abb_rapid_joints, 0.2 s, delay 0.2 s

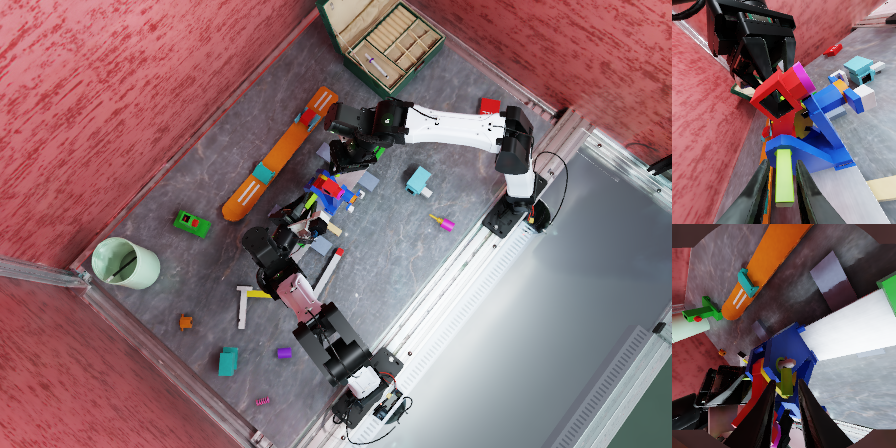R joints 29 113 103 -57 -17 65, 382 -35 158, 19 43 -89, -49 -74 -46, 21. L joints -12 110 55 29 64 61, 389 63 134, 19 -96 -20, -79 -3 -61, 25. Camera 149 255 1323, 13 -16 -98, -77 -64 0
T_ROB_R: MoveAbsJ [29.4,112.5,102.8,-57.2,-17.0,65.0], vmax, fine, tool0;
T_ROB_R: g_MoveTo 20.9;
T_ROB_L: MoveAbsJ [-11.7,109.8,55.2,29.0,64.4,61.5], vmax, fine, tool0;
T_ROB_L: g_MoveTo 24.7;

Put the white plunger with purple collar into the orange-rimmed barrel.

T_ROB_R: MoveAbsJ [27.8,110.0,105.9,-63.3,-17.3,63.2], vmax, fine, tool0;
T_ROB_R: g_MoveTo 20.4;
T_ROB_L: MoveAbsJ [-11.9,109.5,55.8,27.3,65.1,63.1], vmax, fine, tool0;
T_ROB_L: g_MoveTo 25.1;
